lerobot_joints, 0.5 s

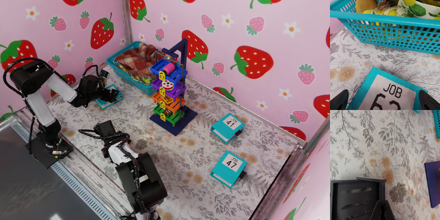R joints 71 83 46 -16 16 -25, 162 20 96, 45 46 -77, 89 -12 44, 6. L joints -4 90 22 38 -15 -5, 370 331 63, 85 22 -48, 23 -97 -4, 95. Camera -173 -534 1025, 49 43 -76, 65 -76 -1
{"right_j1.pos": 70.9, "right_j2.pos": 82.9, "right_j3.pos": 45.7, "right_j4.pos": -15.7, "right_j5.pos": 15.9, "right_j6.pos": -24.8, "right_grip.pos": 6, "left_j1.pos": -3.6, "left_j2.pos": 89.9, "left_j3.pos": 21.6, "left_j4.pos": 38.3, "left_j5.pos": -15.3, "left_j6.pos": -5.4, "left_grip.pos": 100}

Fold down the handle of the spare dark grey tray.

{"right_j1.pos": 55.5, "right_j2.pos": 91.0, "right_j3.pos": 54.5, "right_j4.pos": -27.2, "right_j5.pos": -14.6, "right_j6.pos": -26.4, "right_grip.pos": 0, "left_j1.pos": -3.6, "left_j2.pos": 89.9, "left_j3.pos": 21.6, "left_j4.pos": 38.3, "left_j5.pos": -15.3, "left_j6.pos": -5.4, "left_grip.pos": 100}
